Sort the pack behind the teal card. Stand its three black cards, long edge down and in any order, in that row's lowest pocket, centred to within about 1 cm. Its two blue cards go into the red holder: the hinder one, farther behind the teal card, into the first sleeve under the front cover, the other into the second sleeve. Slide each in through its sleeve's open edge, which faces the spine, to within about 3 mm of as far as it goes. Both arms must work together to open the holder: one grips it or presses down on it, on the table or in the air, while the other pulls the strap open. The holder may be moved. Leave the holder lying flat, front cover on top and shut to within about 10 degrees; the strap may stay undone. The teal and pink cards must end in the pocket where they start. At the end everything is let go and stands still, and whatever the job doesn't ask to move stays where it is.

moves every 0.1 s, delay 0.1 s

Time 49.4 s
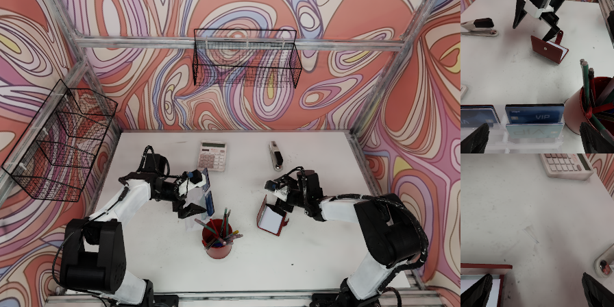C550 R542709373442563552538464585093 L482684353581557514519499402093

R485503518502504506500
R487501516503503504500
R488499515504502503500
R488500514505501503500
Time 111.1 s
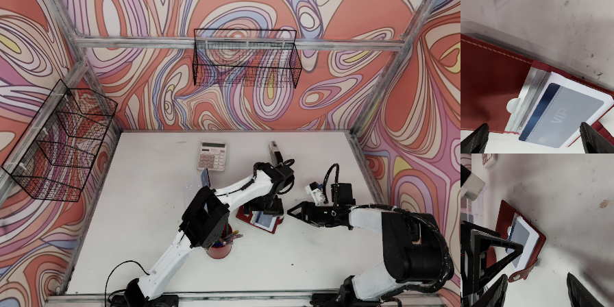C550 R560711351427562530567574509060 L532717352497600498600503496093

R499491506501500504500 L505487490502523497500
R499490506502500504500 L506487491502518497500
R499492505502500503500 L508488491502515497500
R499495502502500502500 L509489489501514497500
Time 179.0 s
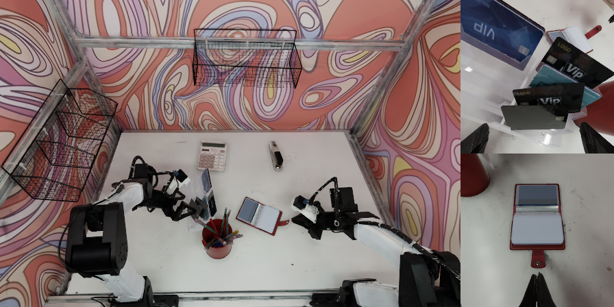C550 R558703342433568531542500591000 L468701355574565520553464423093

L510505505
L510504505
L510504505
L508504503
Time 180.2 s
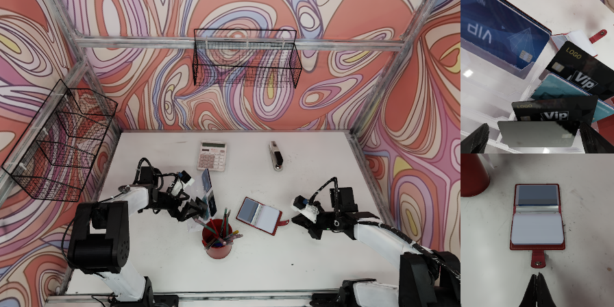C550 R558703342433568531542500591000 L472704357574563522553464424093

L503502500
L501502500
hold
hold
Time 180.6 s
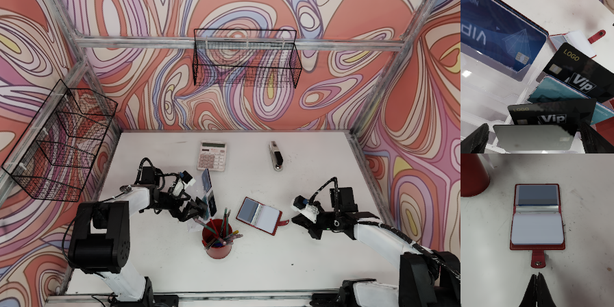C550 R558703342433568531542500591000 L473704357575563522553463424093

hold
hold
L500501500
L501501500
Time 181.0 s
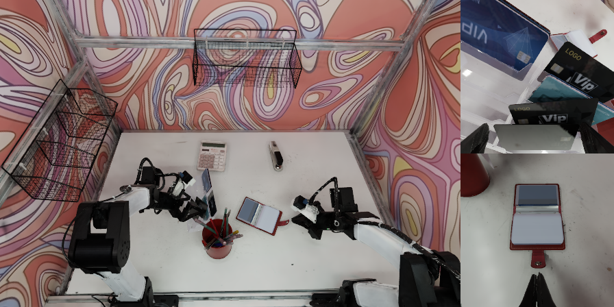C550 R558703342433568531542500591000 L472705357574563522554463424093

hold
hold
hold
hold
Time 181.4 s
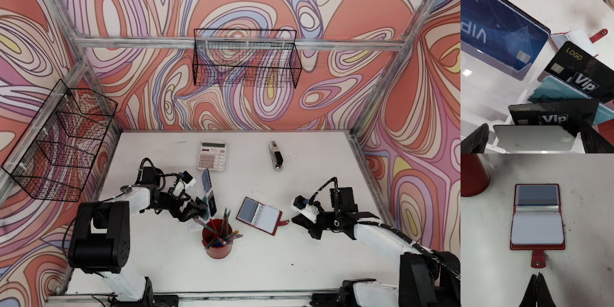C550 R558703342433568531542500591000 L473705357574564522554464424093

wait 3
L501500500500500499488
L501500500500500499488
L500500500500500500493
hold
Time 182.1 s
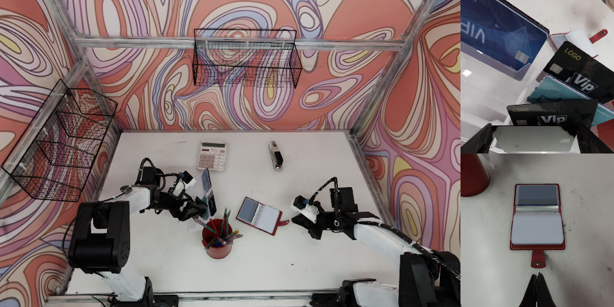C550 R558703342433568531542500591000 L473705357574563522554463424085

hold
hold
L500500500500500500507
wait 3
L500498499502502497500
L499497498503504495500
L499495497505506492500
L499494496506508491500
L499493495507509491500
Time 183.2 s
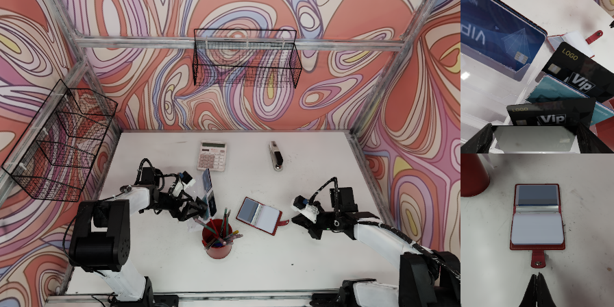C550 R558703342433568531542500591000 L473704357577560521550463422085

L499493494507509491500
L499493494508510492500
L498494494508510493500
L498494494509510493500
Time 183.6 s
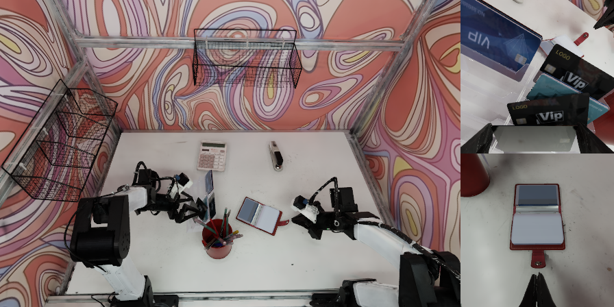C550 R558703342433568531542500591000 L473703356583552518541464416085

L497494494509509494500
L497494495510509494500
L496494495510509495500
L496495496511507495500
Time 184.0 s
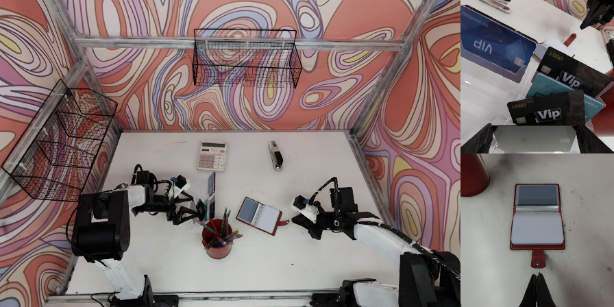C550 R558703342433568531542500591000 L473702354588545515532468411085

L496496495512506496500
L497497495513505498500
L497498494513504498500
L497499494513503498500
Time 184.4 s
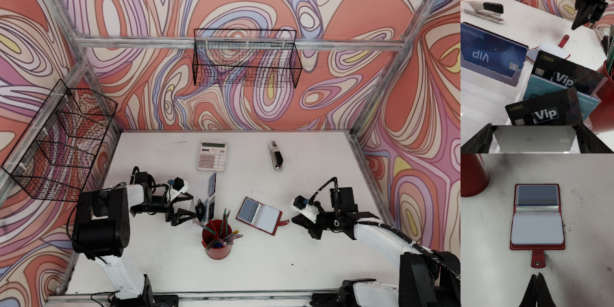C550 R558703342433568531542500591000 L472701354591539515525477406085

L497500493513502499500
L497501493514502501500
L497502493514502502500
L497503495511501503500
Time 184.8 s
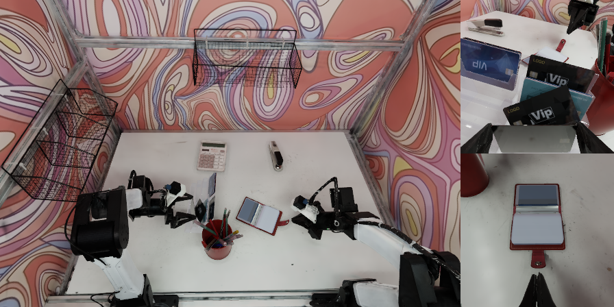C550 R558703342433568531542500591000 L472700353593533517523485404085

L497504496507501504500
L497505497504500504500
L497505498502500505500
L497505498502500505500
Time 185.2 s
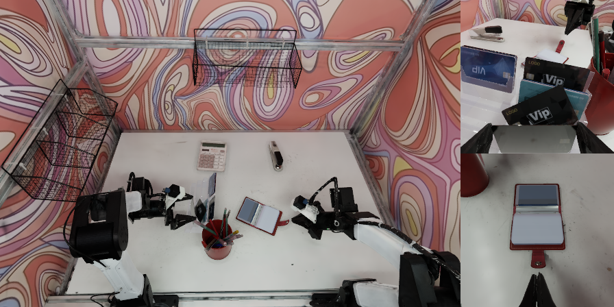C550 R558703342433568531542500591000 L472700352593531519522492403085

L497505498502500505500
L497505498501500505500
L497505498501500504500
L497505498500500504500
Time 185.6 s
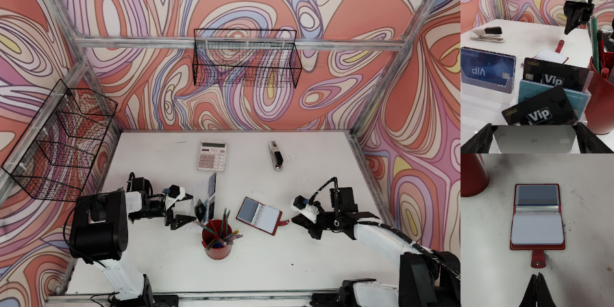C550 R558703342433568531542500591000 L472700352593531519522494403085

L497505499500500504500
L497505499499499503500
L497505500499499503500
L497505500499499503500
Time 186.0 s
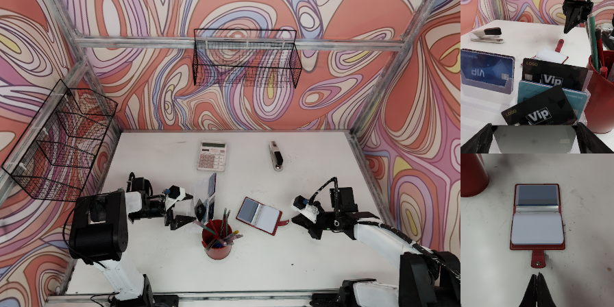C550 R558703342433568531542500591000 L472699351593531519521496402085

L497505500498499503500
L497505500498499503500
L499501500499499502500
L501498501
L502495501499500501500
L504491501499500499500
L506487502
L507483502499500497500
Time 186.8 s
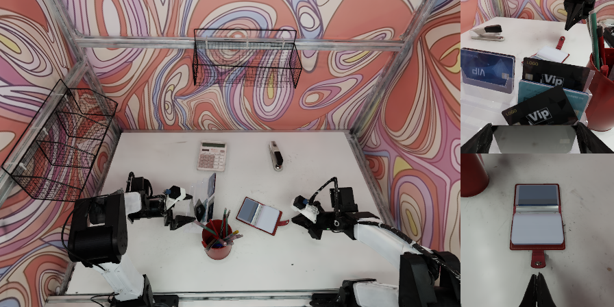C550 R558703342433568531542500591000 L472699351592534520522497402085

L508482501499502497500
L508479501500503495500
L508479500500505494500
L507479501501507494500
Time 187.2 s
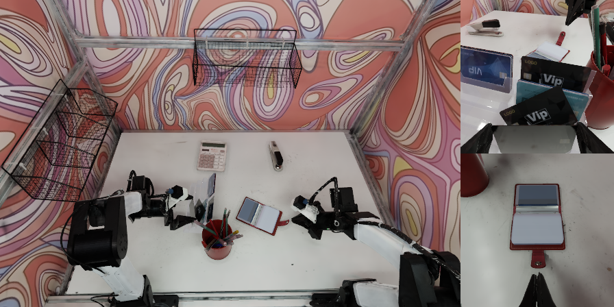C550 R558703342433568531542500591000 L472699351590538519521497402085

L506480501502508494500
L505484499501508494500
L505488496499508494500
L505488496499508494500
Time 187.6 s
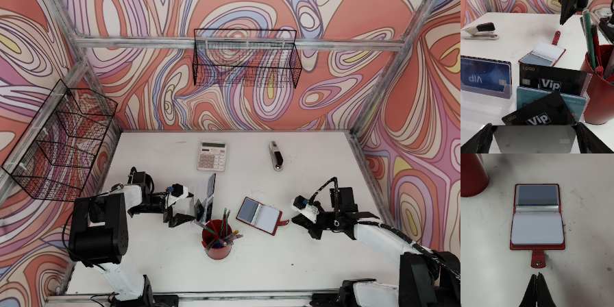C550 R558703342433568531542500591000 L472698351591540514515501401085

L504491497498506494500
L503493497498505493500
L503492499498503493500
L503492501499502493500
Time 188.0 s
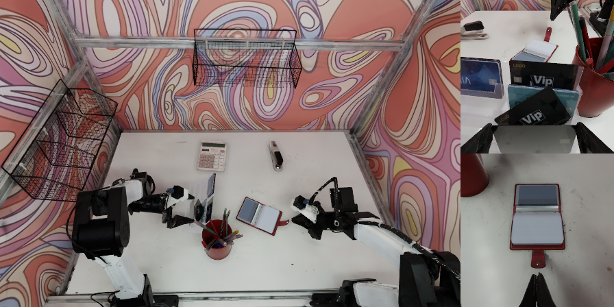C550 R558703342433568531542500591000 L472699349591541507507501400085

L502492503499501492500
L501493504499500492500
L501492506498499492500
L502489506498498492500
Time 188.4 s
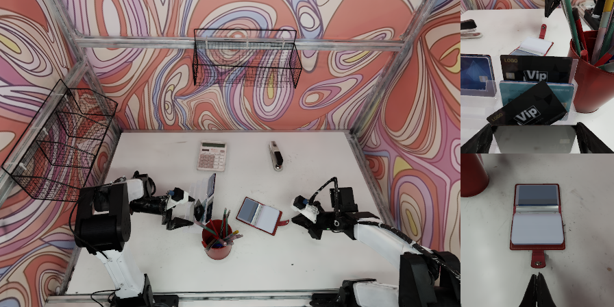C550 R558703342433568531542500591000 L472701348591541503503501400085

L502487507498497492500
L502486507498497492500
L503486507498497492500
L503486507498497492500
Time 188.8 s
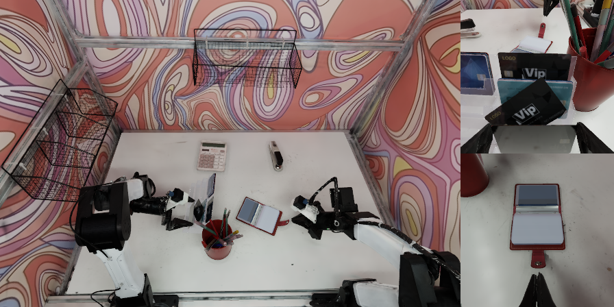C550 R558703342433568531542500591000 L472702348591542503502502400085

L503487507498497492500
L503489505498497493500
L503491503498498494500
L502494502499498496500
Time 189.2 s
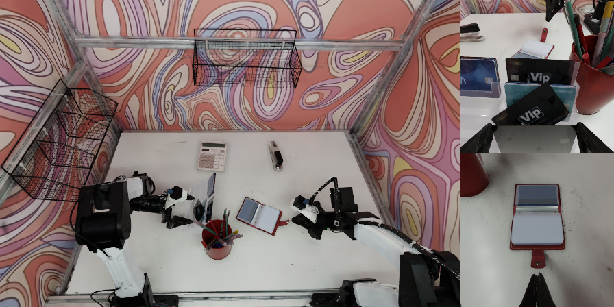C550 R558703342433568531542500591000 L472699349592538504504501400085

L502496502500499497500
L501498501
hold
hold
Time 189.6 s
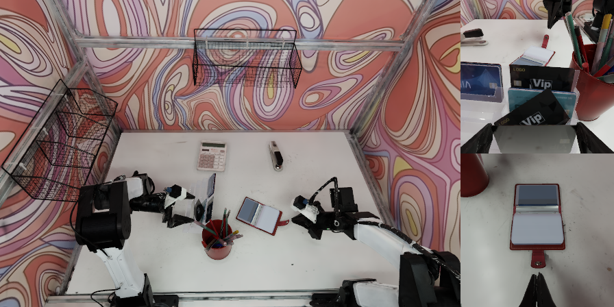C550 R558703342433568531542500591000 L472698350594535505505499400085

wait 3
L498504500
L496506499501501500500
L495508499
L495508499
L496507499501502500500
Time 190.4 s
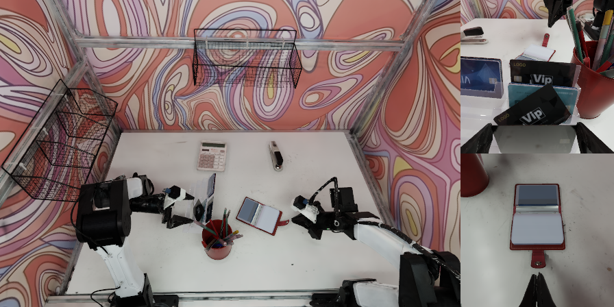C550 R558703342433568531542500591000 L471700350594534505506499400085

L497506499
L497507498
L497507497
L497507498
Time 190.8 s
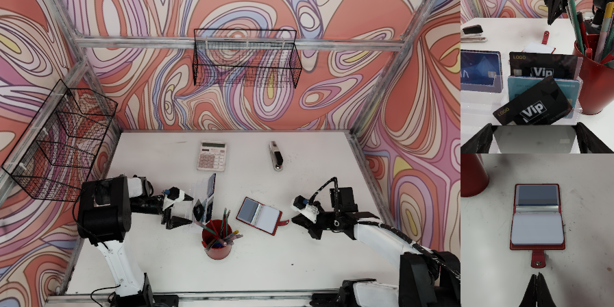C550 R558703342433568531542500591000 L471702350594534504505499400085

L497508498
L497509498
L497508498
L497505498
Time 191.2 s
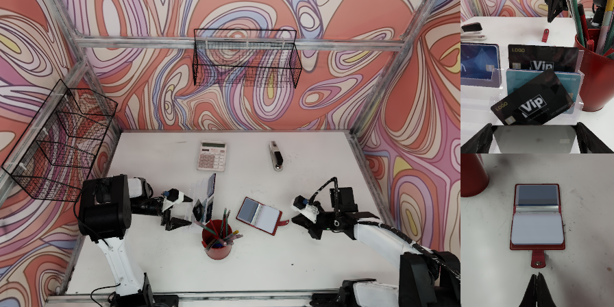C550 R558703342433568531542500591000 L470704350594533504505499400085

L498503498
L499502498
L499502498
L499502498
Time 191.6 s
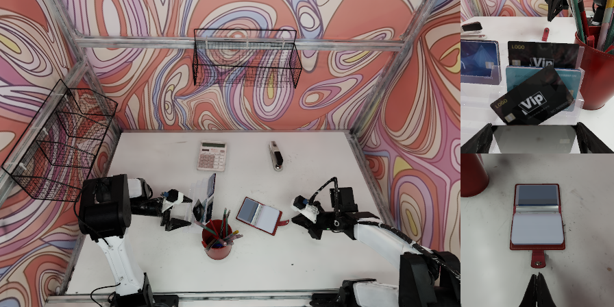C550 R558703342433568531542500591000 L469705350594533504505499400085

L499502498
L499502498
L499502498
L499502499
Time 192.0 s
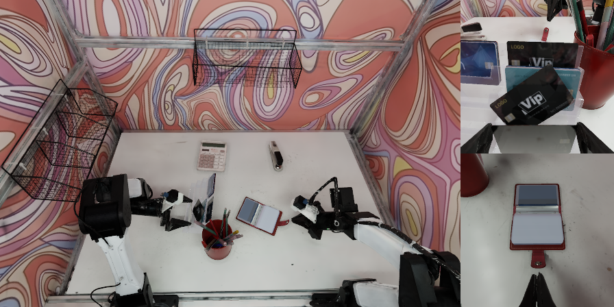C550 R558703342433568531542500591000 L469705350594533504504500400085

hold
hold
hold
hold
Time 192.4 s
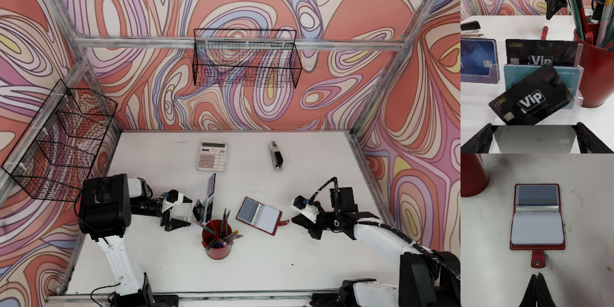C550 R558703342433568531542500591000 L469705349594534504504500400085

hold
L501500501500498500500
L501500501500496500500
L501500502501494500500
L501498502501493500500
L501494506503493500500
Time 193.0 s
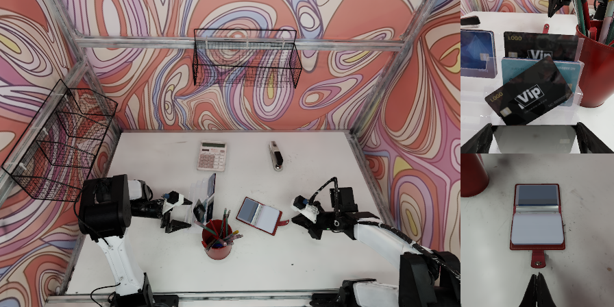C550 R558703342433568531542500591000 L469707349594535505507497400085

L501493508504493499500
L501493508504493499500
L502493507504492498500
L502492508504492498500
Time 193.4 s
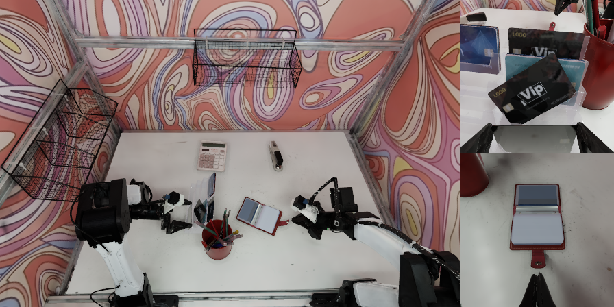C550 R558703342433568531542500591000 L469707349593536510512497401085

L502491509504493498500
L502491510504493498500
L502492509505493498500
L503492508505493499500
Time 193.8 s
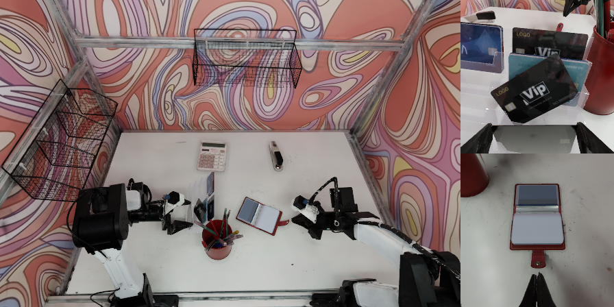C550 R558703342433568531542500591000 L469707350592536517520496402085

L503492509505494499500
L503492509505494499500
L502492510505494500500
L502492509506494500500
